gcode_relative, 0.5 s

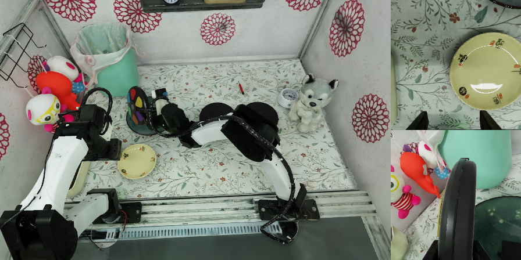R 351 200 130, 61 77 -20, 62 -62 -48, 31. L 173 306 116, 24 1 -97, 1 -100 -1, 54. Camera -198 -1 832, 55 1 -84, -1 -100 -2

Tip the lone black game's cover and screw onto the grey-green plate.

T1 G91 G1 X0.0 Y0.3 Z-0.1 A0.0 B0.0 C0.0 S0.0
T2 G91 G1 X0.0 Y0.0 Z0.0 A0.0 B0.0 C0.0 S55.3
